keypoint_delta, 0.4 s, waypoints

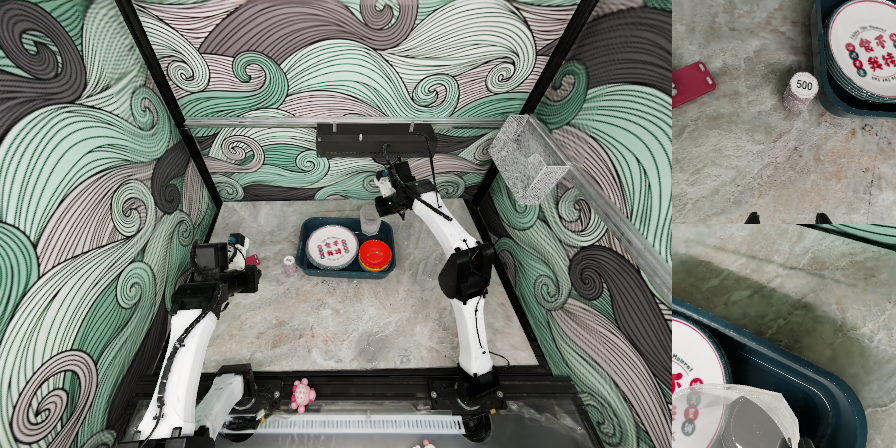R 157 703 663, -28 82 49, 92 9 38, 6. L -230 670 385, 19 74 64, 98 -18 -8, 29. Camera 884, 0 76 65, 100 0 0

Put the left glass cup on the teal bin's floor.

R501548499504499504493498500 L500500500504499500496500500
